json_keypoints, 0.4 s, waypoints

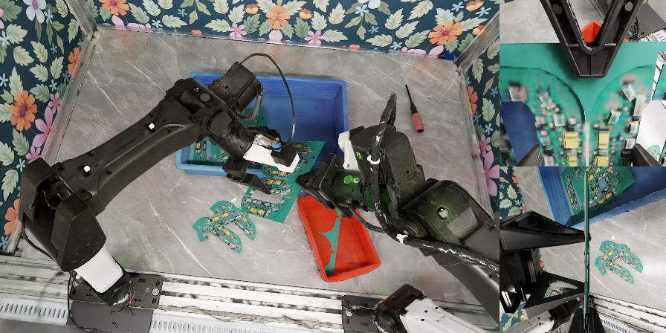R 209 -71 251, 32 63 -71, -25 -66 -70, 2. L 236 -17 202, -27 -69 -67, -91 40 -5, 68. Camera -10 16 824, 38 2 -92, 10 -99 2
{"right": {"points": [171.4, -146.5, 336.2, 212.1, -63.8, 258.6, 206.7, -78.1, 243.5]}, "left": {"points": [268.0, 66.1, 282.6, 195.5, 0.9, 200.0, 276.1, -34.4, 204.1]}}

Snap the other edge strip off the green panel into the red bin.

{"right": {"points": [174.7, -143.7, 345.8, 216.8, -56.2, 274.6, 212.4, -68.6, 259.5]}, "left": {"points": [268.1, 66.6, 278.9, 197.4, 1.6, 195.7, 274.2, -31.7, 198.5]}}
